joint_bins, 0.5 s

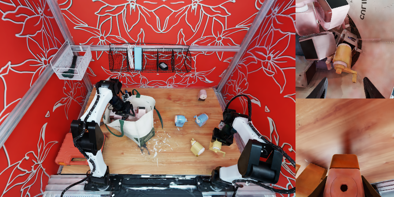R joints -16 83 55 -67 -2 8, 207 -356 83, -5 6 -100, -40 -91 -3, 48. L joints -7 105 103 -89 29 10, 317 174 209, -8 -48 -87, -27 -83 48, 57. Camera -135 67 880, 65 0 -76, 0 -100 0

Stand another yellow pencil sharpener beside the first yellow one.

127 131 120 138 128 127 14 128 128 128 128 128 128 158
